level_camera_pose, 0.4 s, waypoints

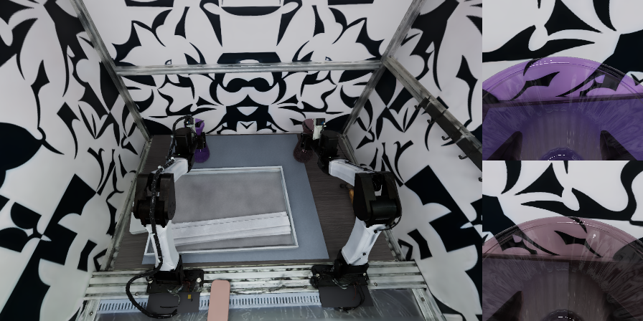R 330 703 681, -8 31 95, 100 0 8, 69. L -215 711 690, 4 34 94, 100 0 -4, 68. Camera 880, 0 80 60, 100 0 0
R582676420492531595600500508069 L446678422504534594600500496068

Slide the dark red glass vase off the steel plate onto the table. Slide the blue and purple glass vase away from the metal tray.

R601667433500522598600500500045 L428668435496522597600500504045
